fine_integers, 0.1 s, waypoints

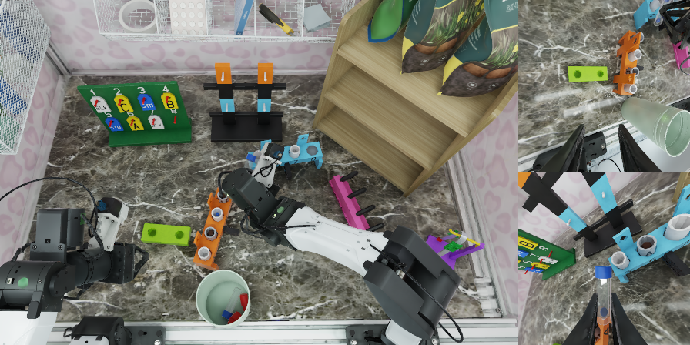R 368 20 109, 78 18 -60, -18 -85 -49, 18. L 160 243 170, 31 -35 -88, -14 -94 32, 42. Camera 21 -1 896, 40 -1 -91, 0 -100 1
36766,1974,10913,-24554,5299,-11300,1756,16044,24280,17022,27525,-1227,4762,4165

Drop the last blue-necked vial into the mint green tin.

36811,1800,9982,-24658,5426,-11335,0,16334,24597,17052,27590,-895,4861,4160
